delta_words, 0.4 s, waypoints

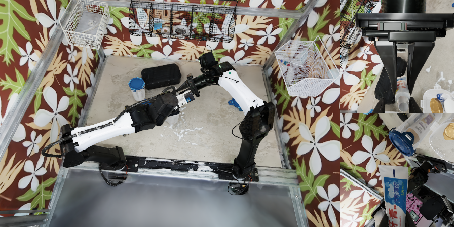R 47 681 471, -88 43 -20, 46 67 -58, 18. L 34 653 437, 39 40 83, 47 68 -56, 27. Camera 944, 1 88 47, 100 -2 0

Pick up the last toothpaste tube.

R right 0 tipnear 1 close 3 L right 2 down 8 cw 1 close 10
